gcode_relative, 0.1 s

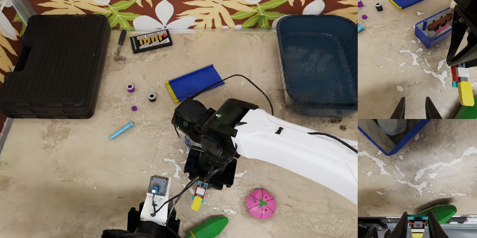R 187 -3 77, -20 16 -97, -27 -96 -11, 27. L 140 84 80, 73 -17 -66, -21 -98 3, 27. Camera 18 24 703, 47 5 -88, 3 -100 -4

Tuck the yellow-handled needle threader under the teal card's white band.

T1 G91 G1 X2.8 Y0.9 Z4.9 A2.7 B-2.2 C-1.2 S20.1
T2 G91 G1 X5.0 Y8.7 Z0.1 A0.1 B0.0 C-0.2 S26.6
